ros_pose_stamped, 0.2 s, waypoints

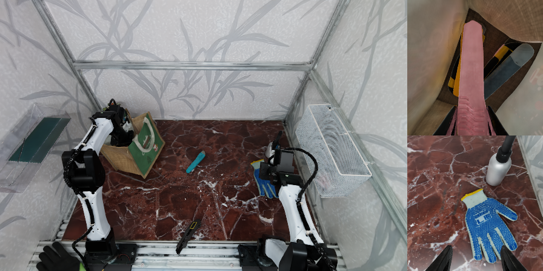R 310 -347 165, 63 -8 -77, -13 -99 0, 58. L 457 316 121, 15 -7 -99, 12 -99 9, 33. Camera -120 -62 929, 63 0 -78, 1 -100 0
right_pose: {position: {x: 0.3103, y: -0.3466, z: 0.1649}, orientation: {x: 0.940, y: -0.059, z: 0.337, w: 0.024}}
right_gripper: {position: 0.0578}
left_pose: {position: {x: 0.4568, y: 0.3156, z: 0.1212}, orientation: {x: 0.995, y: 0.061, z: 0.074, w: 0.040}}
left_gripper: {position: 0.0330}

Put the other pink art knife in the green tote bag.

right_pose: {position: {x: 0.3103, y: -0.3466, z: 0.1649}, orientation: {x: 0.940, y: -0.058, z: 0.337, w: 0.024}}
left_pose: {position: {x: 0.4513, y: 0.3129, z: 0.1039}, orientation: {x: 0.996, y: 0.050, z: 0.056, w: 0.044}}
left_gripper: {position: 0.0242}
